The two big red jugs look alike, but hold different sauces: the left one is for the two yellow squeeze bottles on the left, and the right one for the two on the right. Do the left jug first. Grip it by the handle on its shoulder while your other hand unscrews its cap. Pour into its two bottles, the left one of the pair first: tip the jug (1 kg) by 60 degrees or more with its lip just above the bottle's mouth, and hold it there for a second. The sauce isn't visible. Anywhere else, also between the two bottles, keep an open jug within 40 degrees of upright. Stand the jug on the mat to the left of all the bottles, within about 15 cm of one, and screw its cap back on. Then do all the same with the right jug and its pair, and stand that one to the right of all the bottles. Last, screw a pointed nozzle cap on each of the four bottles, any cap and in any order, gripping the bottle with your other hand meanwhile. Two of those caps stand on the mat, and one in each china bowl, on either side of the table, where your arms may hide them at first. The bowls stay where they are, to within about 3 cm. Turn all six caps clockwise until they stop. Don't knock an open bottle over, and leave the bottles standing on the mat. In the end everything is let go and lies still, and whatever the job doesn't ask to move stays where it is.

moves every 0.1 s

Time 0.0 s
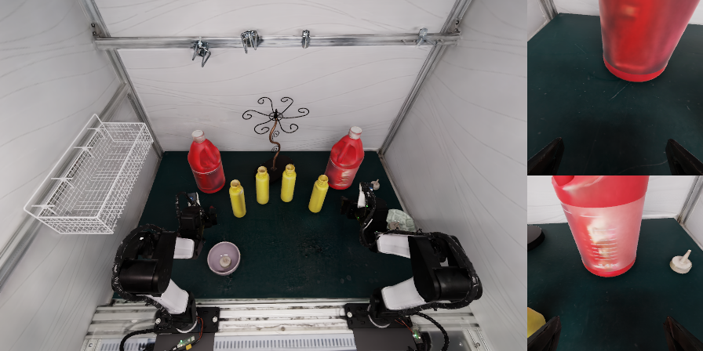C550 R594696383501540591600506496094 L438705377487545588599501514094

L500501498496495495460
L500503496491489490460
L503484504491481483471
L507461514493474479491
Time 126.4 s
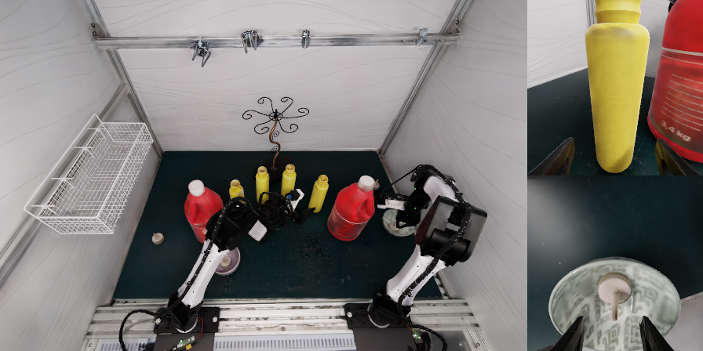C550 R635704361500600499548501588052 L549700383589498546546501411074

R500498503
R500498503
R500499502
hold
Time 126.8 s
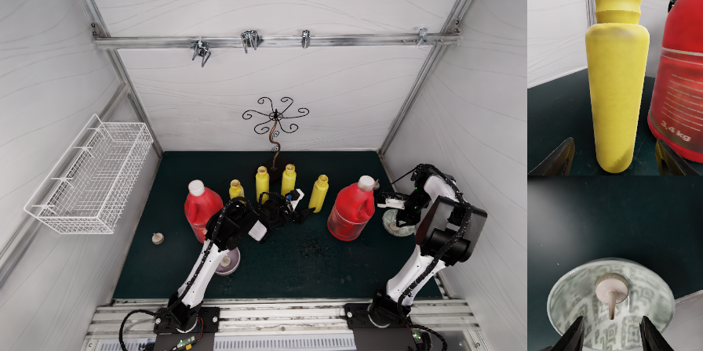C550 R635703362500600500548500588052 L549700383589498546546501411074

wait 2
R503510502501500499500 L508502504499500501500
R505519504502500498500 L515504509
R505526502 L521504512
R503530496 L522511511497500503500
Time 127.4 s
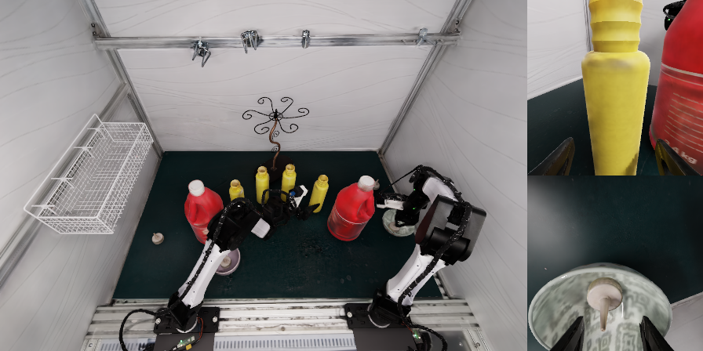C550 R636707363501600503548497588052 L554695385589493544544503410074

R502527495498500500500 L518518508495499504500
R502523495 L514520508495499504500
R502519495498500500500 L510519508496498504500
R500516492 L508517507497498503500
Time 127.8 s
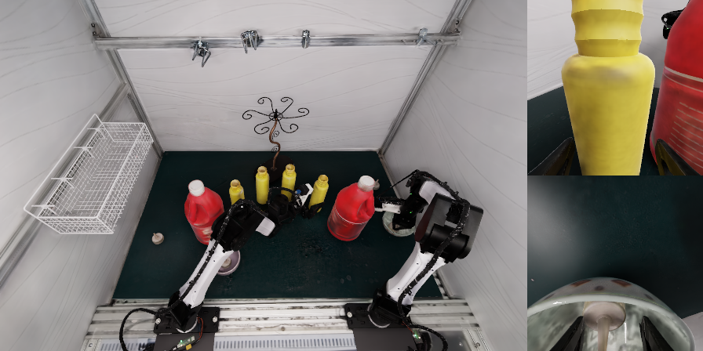C550 R636712363501600502548498588052 L559696387590494543544503410074

R500512492 L504516505497498503500
R500510492 L502515504497498503500
R499510491497500501500 L501515503496498504500
R499510491497500501500 L501515503497498503500
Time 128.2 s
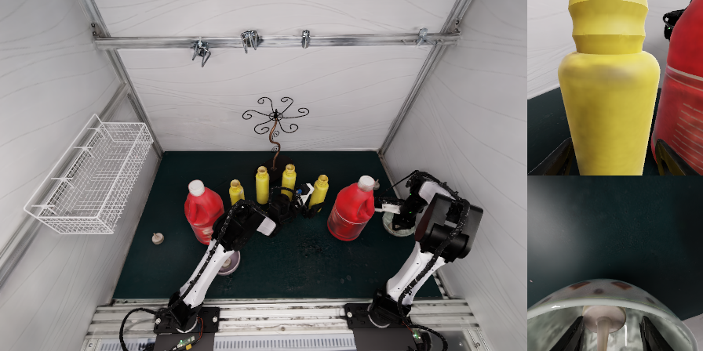C550 R636713363501600502548498588052 L560696387590494544544502410074

R499510491497500501500 L500514503497498503500
R499509491497500501500 L500513503497499503500
R499509491497500501500 L500512502497499503500
R499509491497500501500 L500510502
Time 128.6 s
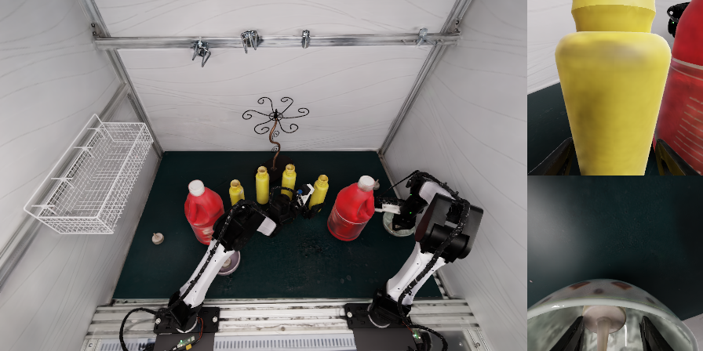C550 R636713363501600503548497588052 L560699387590497544545501410074

R499509491496500500500 L500506501
R499509491496500500500
R500509492496500500500
R500509492496500500500 L500497500
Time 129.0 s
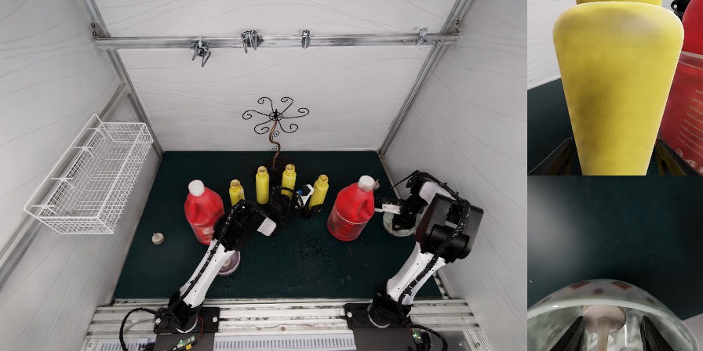C550 R636713363501600503548497588052 L560700388589499545545501411074

R500509492496500500500 L500498500
R500509492496500500500 L500498500
R500509492496500500500 L500498500
R500509492496500500500 L500498500
R500509492497500500500 L500498500
R500509492496500500500 L500498500
R500509492496500500500
R498498489495500501500
R497487486494500502500
R498481489495500501500
R500475494497500500500
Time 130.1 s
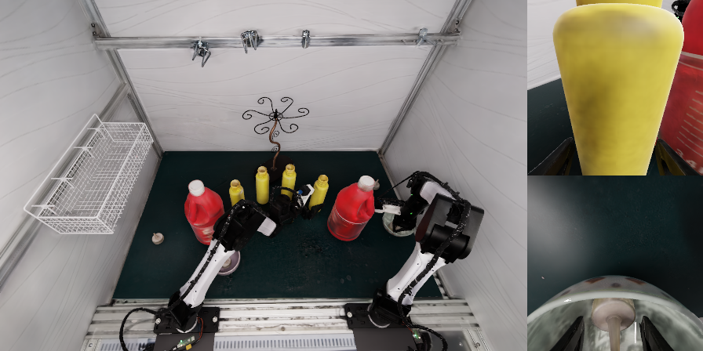C550 R635712361499600500548501588052 L560700388589499545545501411074

R502477500
R503481500
R501485498
R501486498
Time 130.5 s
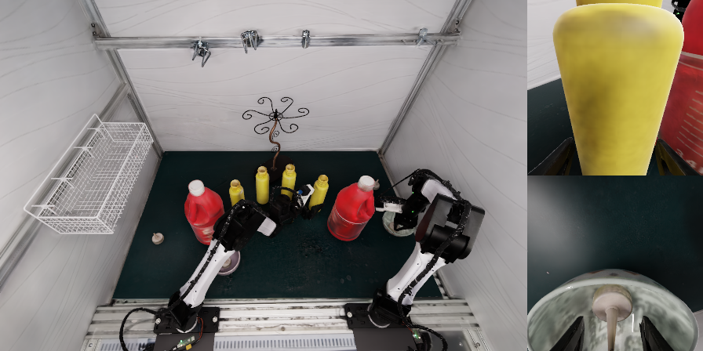C550 R635710362499600499548502588052 L560700388589499545545501411074

R502486499
R502486500
R502487500
R502489500
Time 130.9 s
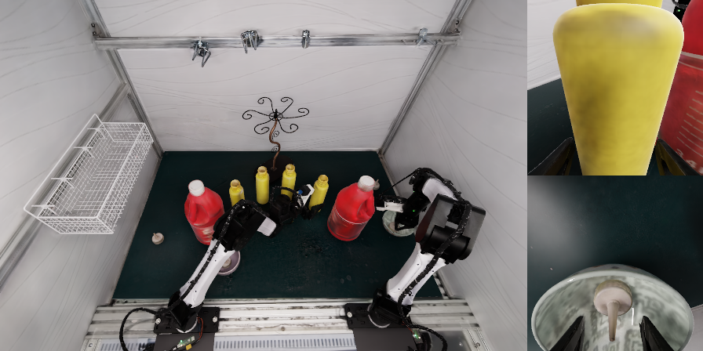C550 R636708361499600499548501588052 L560700388589499545545501411074

R501493500
R501497500
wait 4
R501510503501500499500
R503518506503500499500
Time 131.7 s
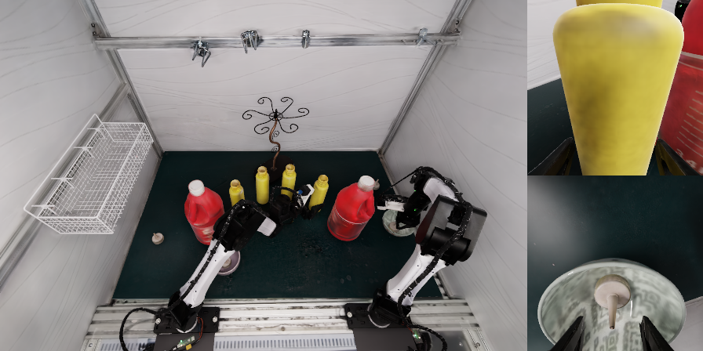C550 R636706362501600500548499588052 L560700388589499545545501411074

R502524505502500499500
R500529501
R498527499499500501500
R498525497497500502500
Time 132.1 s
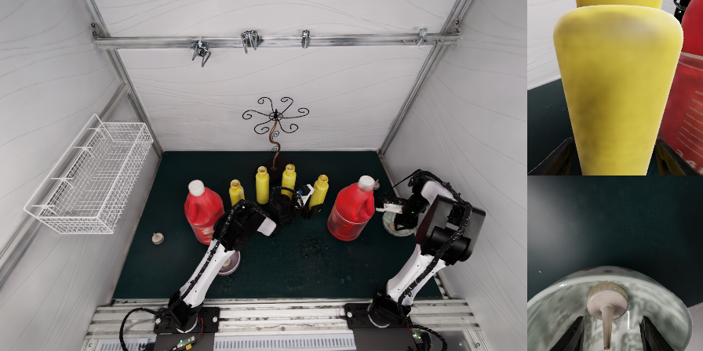C550 R637710362502600502548497588052 L560700388589498545545501411074

R498521498497500502500
R498518497497500502500
R497516497
R497515497
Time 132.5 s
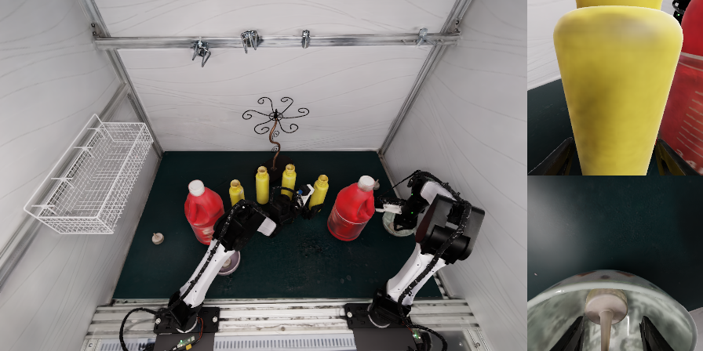C550 R637711362502600502548497588052 L560700388589498545545501411074

R497515497497500501500
R497515496497500502500
R497514496
R498509498
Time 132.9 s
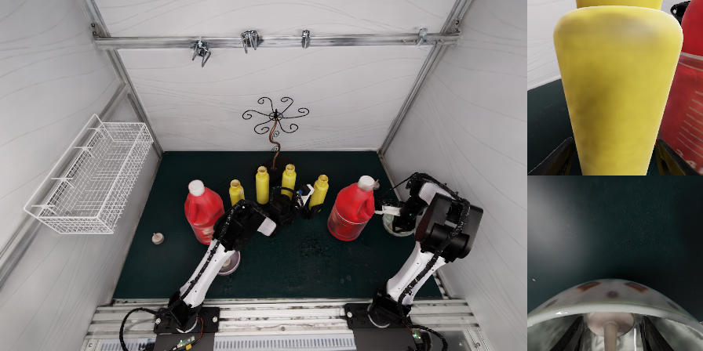C550 R636715361500600500548500588052 L560700388589498545545501411074

R499503500
hold
hold
hold
R500500501501500500488 L500500500500500500469
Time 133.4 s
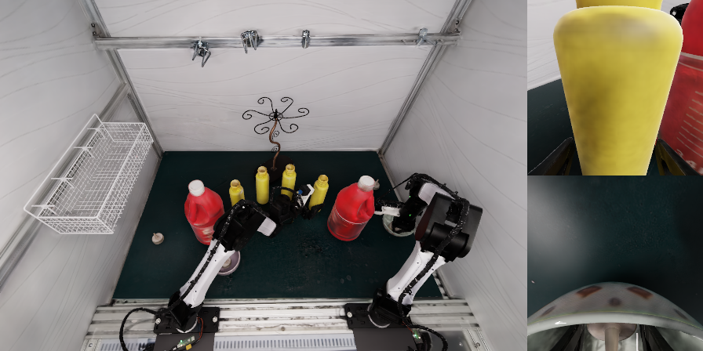C550 R636715361500600499548500588049 L560700388589498545545501411067

R499500501501500500488 L500499500500500500469
R499500500500500500493 L500500500500500500483
L500500500500500500494
L500499500500500500495
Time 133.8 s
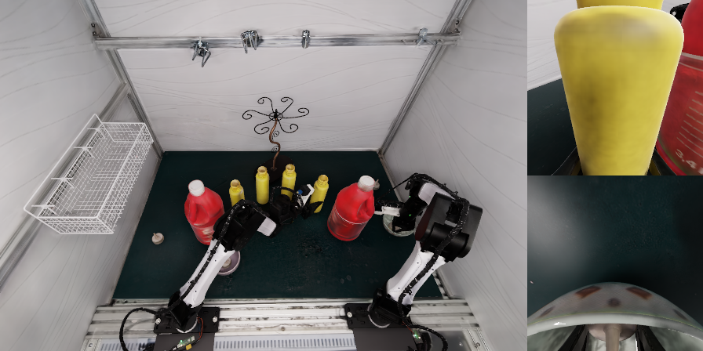C550 R636715361500600499548500588042 L560700388589498545545501411047

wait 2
R499499498 L500500500500500500506
R498499496499501501500 L500500499
R495489492497501502500 L500501500
R493478488495502503500 L500502500
R489453491495505504500 L501492499
R486428495496508504500 L501483498500501500500
R477420517502511503500 L498478493503505500500
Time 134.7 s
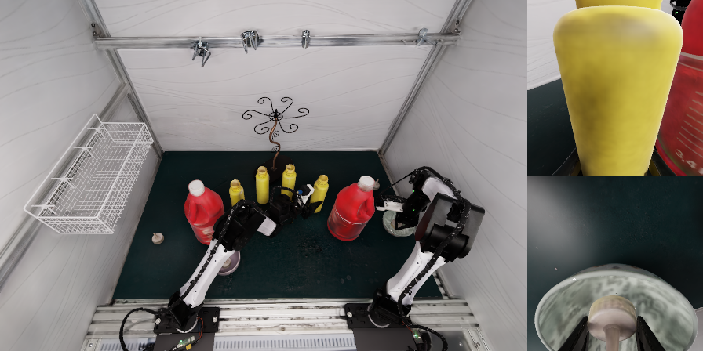C550 R635705362498600497551504586042 L560700388589499545545501411047

R465423532505513504500 L495473489506508500500
R451438538504501504500 L487473478511515500500
R447450538503489503500 L479478469514521501500
R446464535500474499500 L471484466516524501500
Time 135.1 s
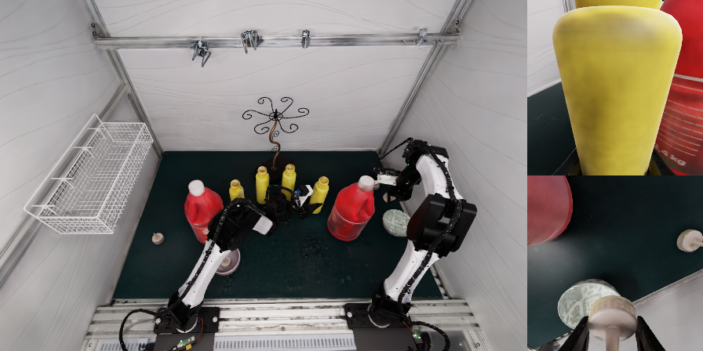C550 R624685377499600508549494587042 L558695383594497534535505406047

R447470532500464496500 L468486464518525501500
R448470530501456491500 L469487463518525501500
R450468528504451488500 L470488462518525501500
R449468524506451485500 L473489467516522500500
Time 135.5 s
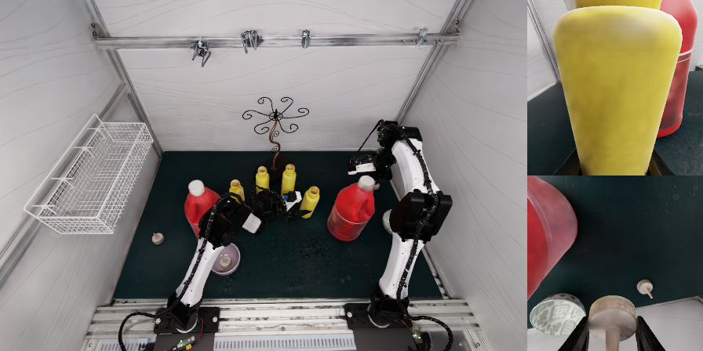C550 R603674392501599515504485599042 L547695374599497511511519402047

R448469521507451483500 L476492473514518500500
R443470511507455481500 L482496481510512499500
R438471503508459481500 L487498487508507499500
R437475483505465483500 L492508491505504500500
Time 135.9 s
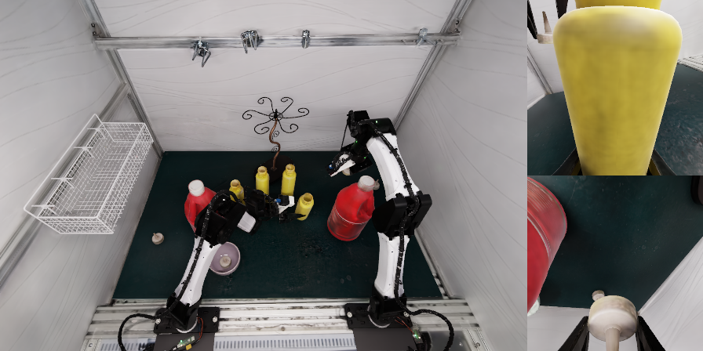C550 R584666396506596526460479589042 L542695371600496500501527404048

R439476469504469485500 L495519494502502501500
R444474454503473488500 L495520496
R448470444504476490500 L495521497
R451473439503477493500 L495519498
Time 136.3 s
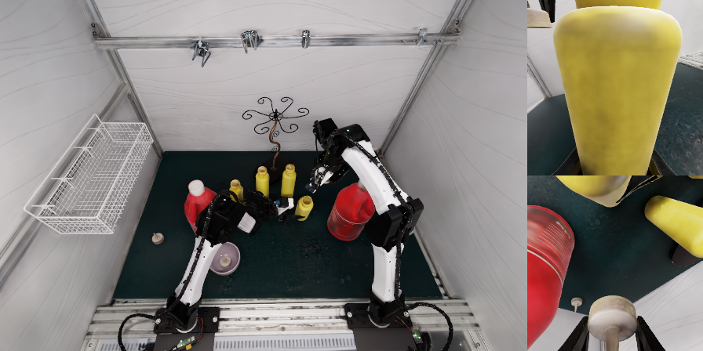C550 R557662382507596528428485568042 L542695370600495497499530405048

R453481436502478494500 L496516498
R460490440500480496500 L496515498
R465496446499482497500 L496515498
R476496463500487498500 L497511498
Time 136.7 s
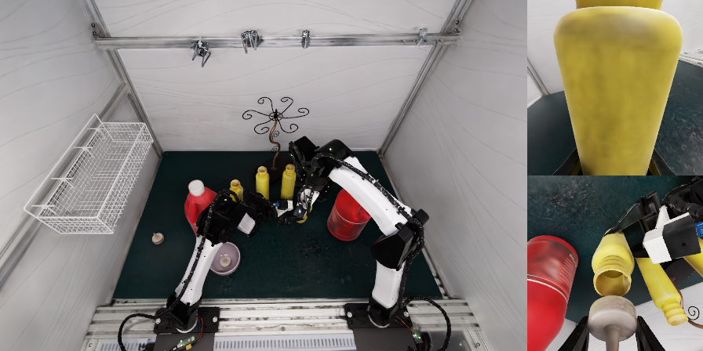C550 R541661362504596527413490549042 L541698369600496497498529404048

R484495475501491500500 L498505500
R495493488502496501500
R501490494
R503488497503500502500
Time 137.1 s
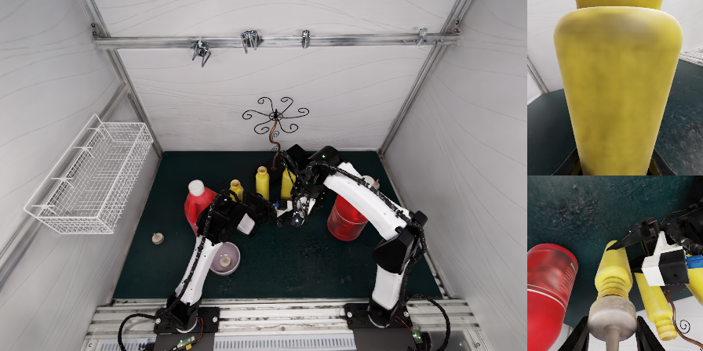C550 R538663358505597525411493544042 L541699369600497497498529404048

R503488498503500502500
R503488499503500502500
R503488498503500502500
R502489498503500501500
R501492499
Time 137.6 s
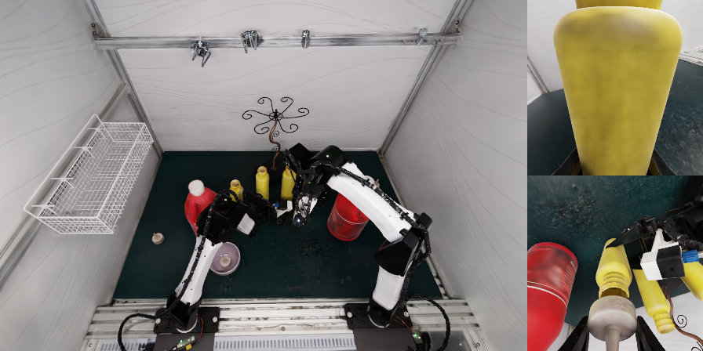C550 R539661357503596527411491544042 L541699369600497497498529404048

R501496501
R499498502
R499499502
hold
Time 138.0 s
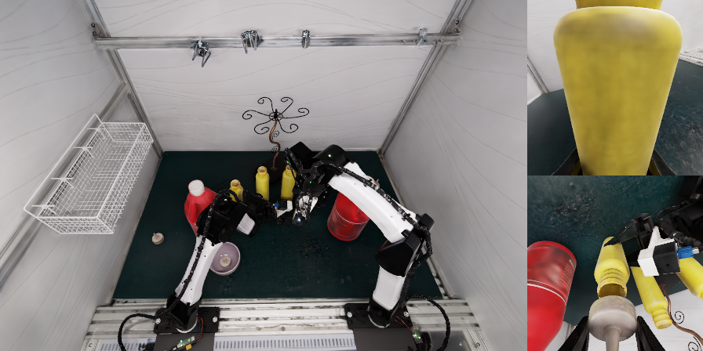C550 R539660357502596528411489544042 L541699369600497497498529404048

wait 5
R499502500
R499502500
R498509505500500500500
R498516510501500501500
R500522511
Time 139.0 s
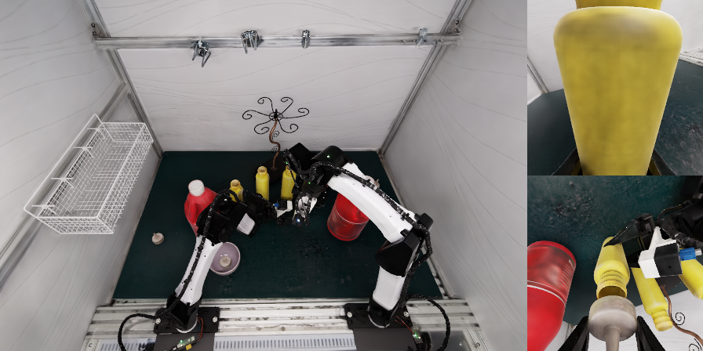C550 R538662358503596528411490544042 L541699369600497497498529404048

R500523510501500500500
R501516509
R501512508
R501509505501502502500
